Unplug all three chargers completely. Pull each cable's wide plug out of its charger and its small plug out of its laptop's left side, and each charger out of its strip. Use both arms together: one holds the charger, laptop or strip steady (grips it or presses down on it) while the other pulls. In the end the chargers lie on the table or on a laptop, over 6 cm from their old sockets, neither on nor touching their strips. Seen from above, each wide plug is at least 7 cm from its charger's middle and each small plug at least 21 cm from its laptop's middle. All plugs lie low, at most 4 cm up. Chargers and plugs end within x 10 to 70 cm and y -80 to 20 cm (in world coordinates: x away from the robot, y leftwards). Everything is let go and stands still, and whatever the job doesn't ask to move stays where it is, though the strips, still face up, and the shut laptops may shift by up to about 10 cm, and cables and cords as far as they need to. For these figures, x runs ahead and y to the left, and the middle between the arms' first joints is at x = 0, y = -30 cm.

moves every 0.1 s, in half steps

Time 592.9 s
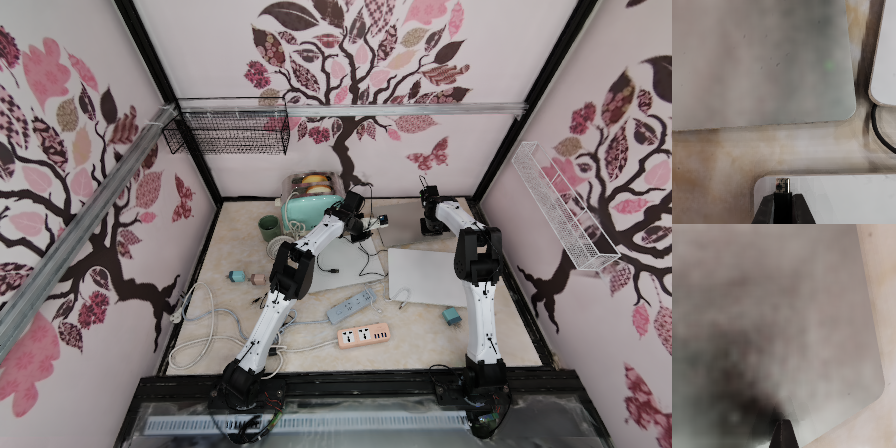C550 R598716419537590525593466487000 L530709413555577531513529405010

R491498504502498507500 L510492501
R491498504502498507500 L507496498
R491498504502498507500 L505498497
R491498504502498507500 L499506498
R491498504502498507500 L497508497
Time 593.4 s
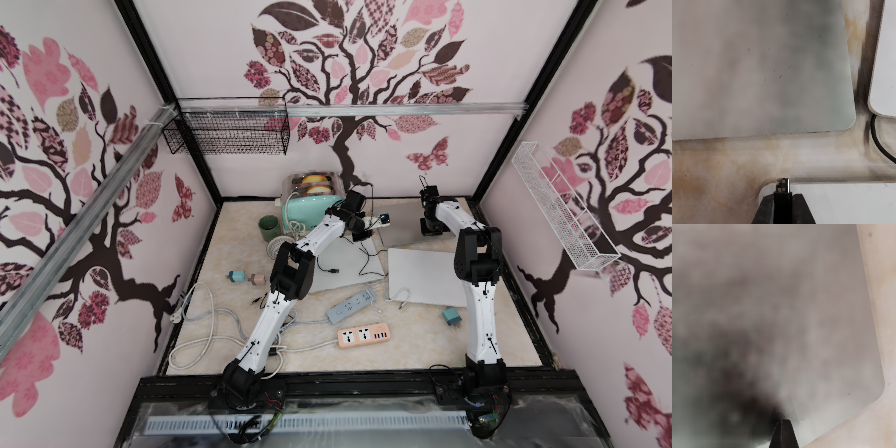C550 R598716419537590525593466487000 L532708413556576532513530406010

R491498504502498507500 L497506497
R491498504502498507500 L497506497
R491498504502498507500 L497506497
R491498504502498507500 L497506497
R491498504502498507500 L497506497
R491498504502498507500 L497506497
R491498504502498507500 L498504499
R491498504502498507500
R491498504502498507500
R491498504502498507500
R492490500500498506500 L499494496503500497500
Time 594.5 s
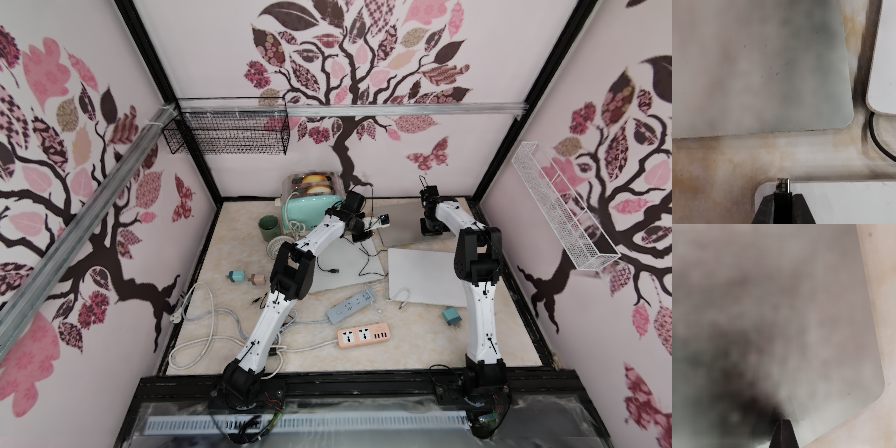C550 R598716419537590525593466487000 L532709413556577532513530405010

R492484498498498506500 L498488491507500496500
R493464496498498506500 L488486468507500496500
R493446496498498506500 L483482452510500494500
R493438502502498507500 L484498448507500496500
R495430511507500504500 L490514458505500495500
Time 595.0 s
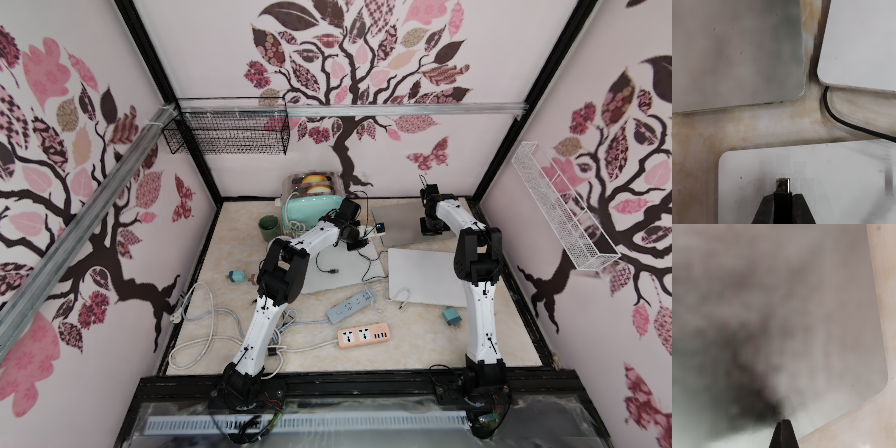C550 R596715418534591524594468489000 L527709403556577531512530405010

R497438512508500502500 L499532481503500497500
R499444510508500502500 L499548489498498499500
R500454506506500500500 L503538497
R500458506506500500500 L502530499
R502456509508500500500 L502528499
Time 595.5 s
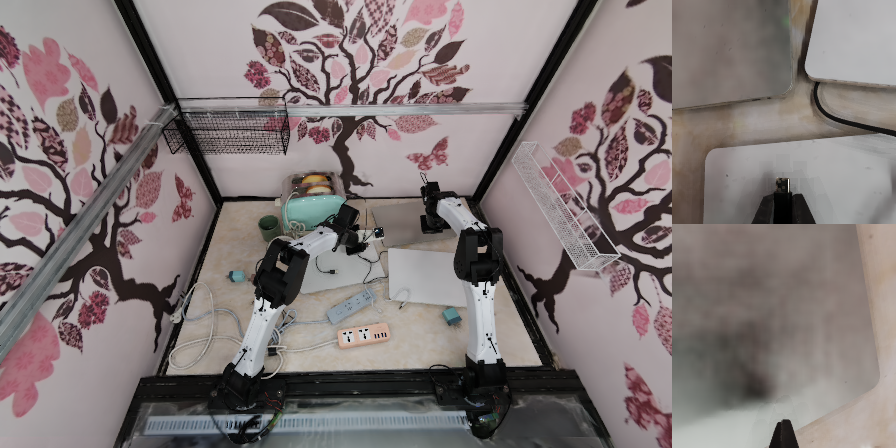C550 R596713418533591524594469489000 L526711401557575533512531406010

R502456509508500500500 L501528496
R502458509508500500500 L502530494495498503500
R502462509508500500500 L502530494495498503500
R502468507506500500500 L499530496495498503500
R501472504 L499528496495498503500
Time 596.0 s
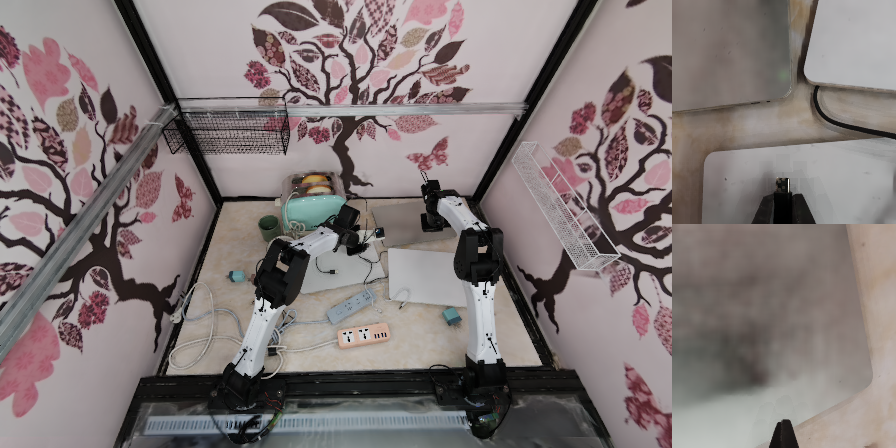C550 R596711419533591525594469488000 L527711401557575533513531406010

R501474504 L497526497
R501478502 L496526499
R501486502 L496520499
R501494502 L496512499
hold
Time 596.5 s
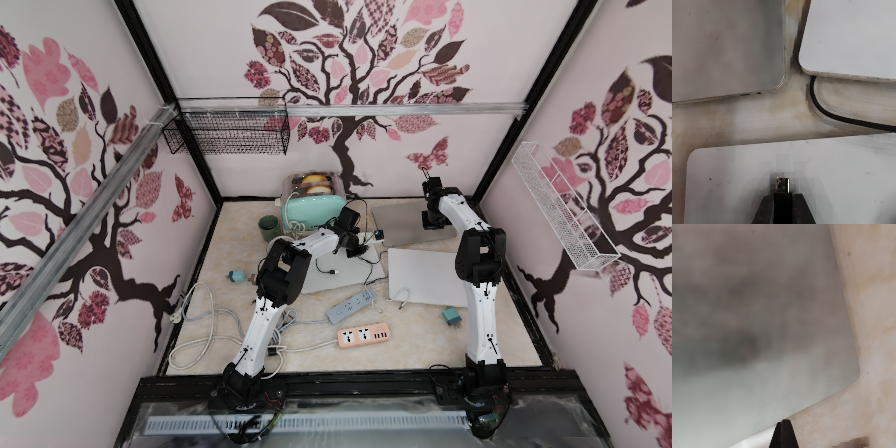C550 R596707419533591527594470488000 L526715400556577531513529405010

R502504501
R502506499 L500496500
R502506499 L500496500
R502506499 L500496500
R502506499 L500496500
R502506499 L500496500
R502506499 L500496500
R501506498 L502494501
R502506499 L501494502
R500506500 L501494502
R500506500 L502494501500502500516
R500506500 L500496500500502500516
R501496498503500503514 L495484495498500501510
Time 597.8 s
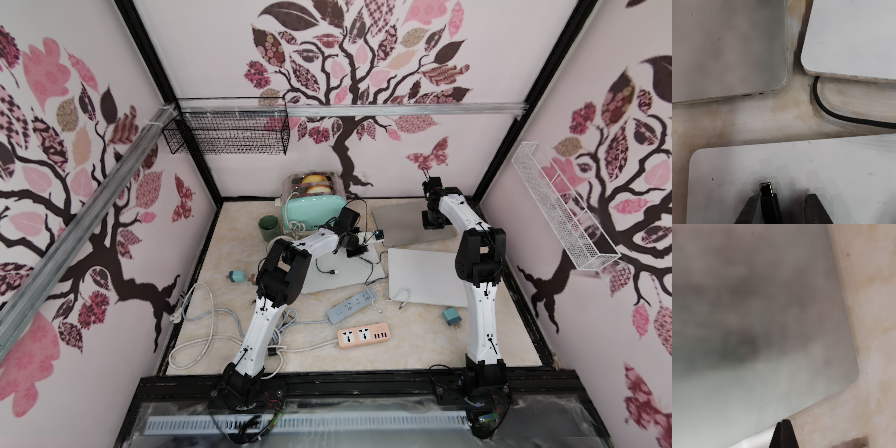C550 R596707419533591527594470488002 L526714401556576532513530406024

R501486496507498506509 L489476487495502503500
R500466485511496513521 L474440475493502504506
R496434483517492521514 L462402463493502504506
R491414479520490528527 L449372452498500501517
R487410478521488530518 L442356444505502497514
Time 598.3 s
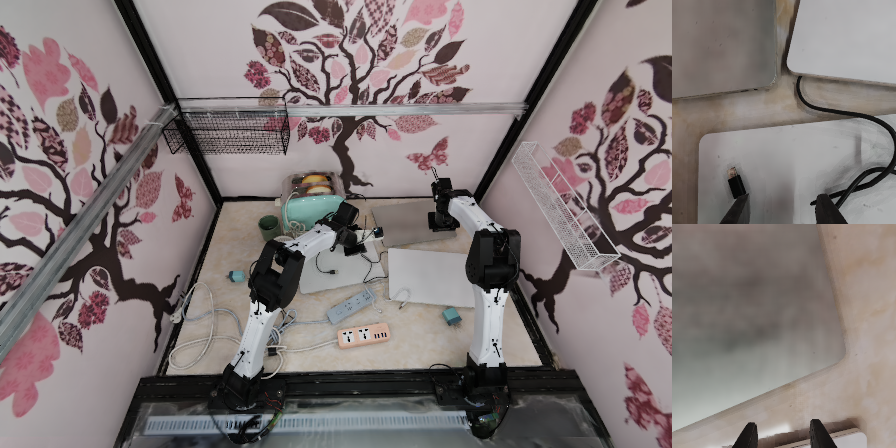C550 R598701413526592530596477488037 L523704395555578530512527405040

R482432481516488527518 L446386453505502497513
R480458482510488523508 L454418470503502497506
R479480493506490516505 L471462484
R480494499503492513500 L481490487
R483494504502494509500 L486494490
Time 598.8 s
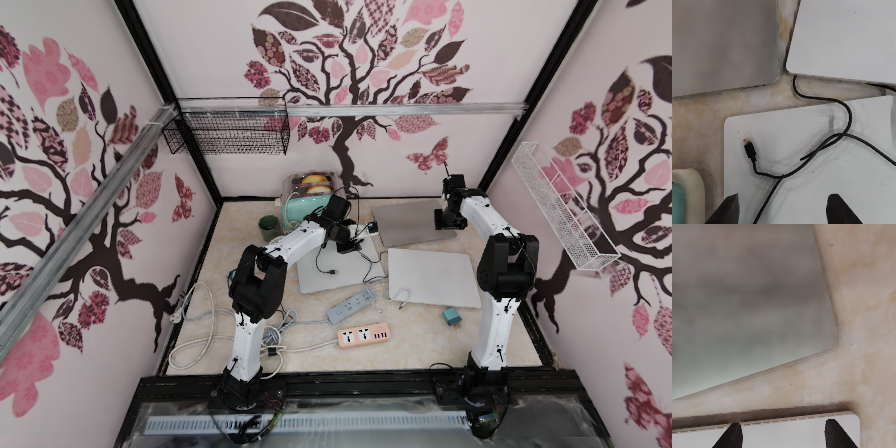C550 R597695410517592535598485490049 L518692391555577531513529405049

R486492505502494507500 L489486495
R488490505502496507500 L491486496
R488490505502496507500 L491486496
R491490504503496505500 L490484497
R495490505 L494484498
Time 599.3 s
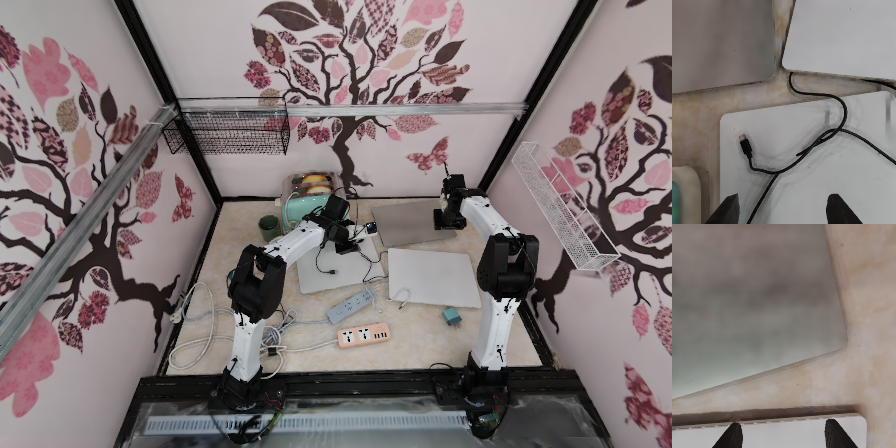C550 R596695410514593535599488492049 L517692390556578530512528405049

R497490503 L498484499
R499490504 L500490500
R499492502
R501492502
R501494502
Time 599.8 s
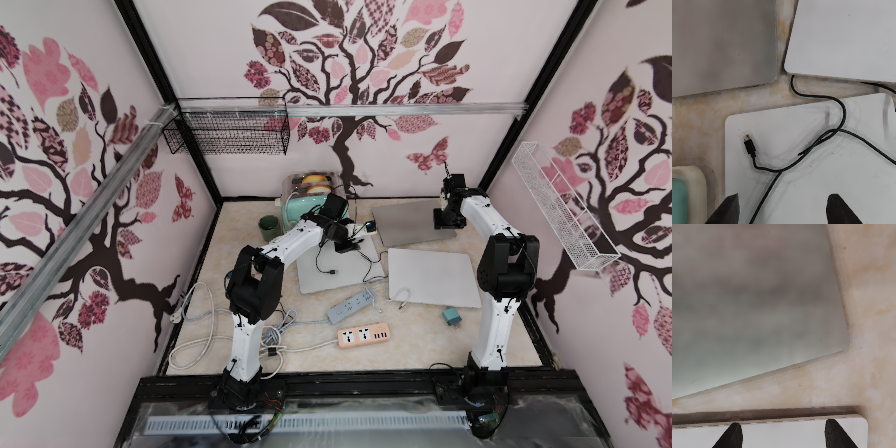C550 R596694411513592536599489493049 L516690390556577530512529405049

R499496502
hold
hold
hold
hold
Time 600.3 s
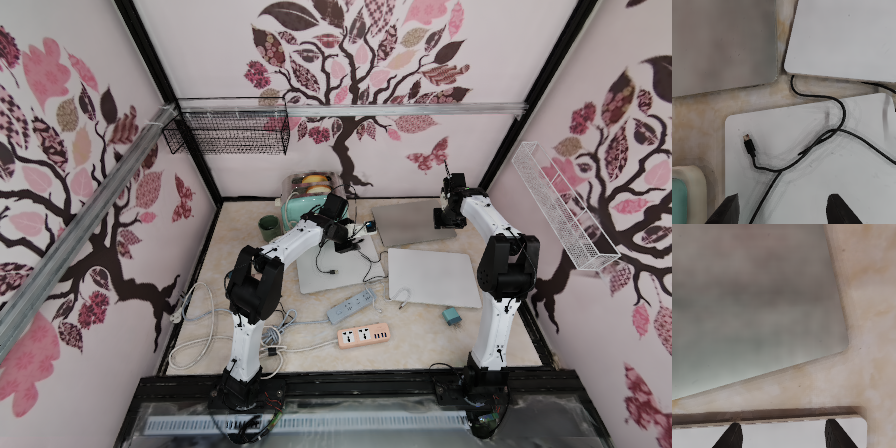C550 R596694411513592536599489492049 L516690390556577530512529405049

hold
hold
hold
hold
hold
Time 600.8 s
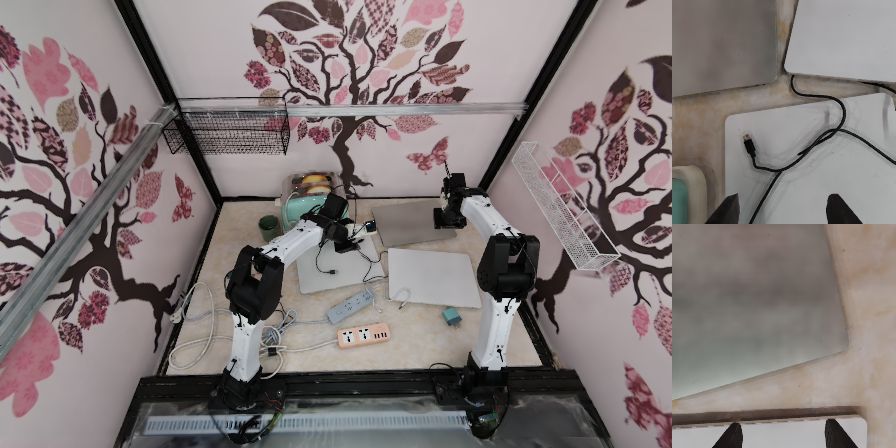C550 R596694411513592536599489492049 L516690390556577530512529405049

hold
hold
hold
hold
hold
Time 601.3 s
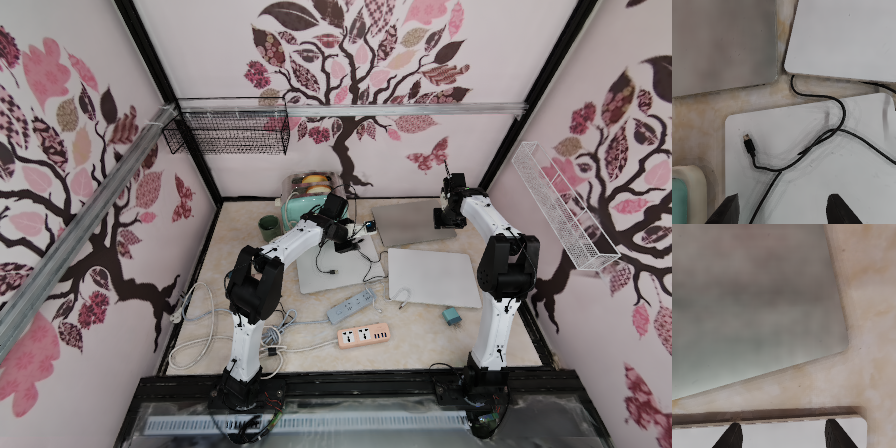C550 R596694411513592536599489492049 L516690390556577530512529405049

done
